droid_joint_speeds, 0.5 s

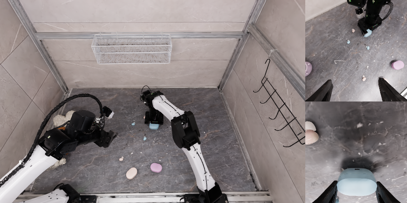R joints 30 140 122 -73 1 33, 410 -70 35, -1 0 -100, -6 -100 0, 59. L joints -35 60 63 -50 0 0, 244 134 255, 57 -40 -72, -58 -82 0, 75. Camera -122 -53 891, 64 -1 -77, -1 -100 0

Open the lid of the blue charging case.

[0.07, -0.10, 0.18, -0.46, -0.40, 0.96, 0.41, 0.03, -0.08, -0.82, 1.12, 0.42, 0.29, 0.12]
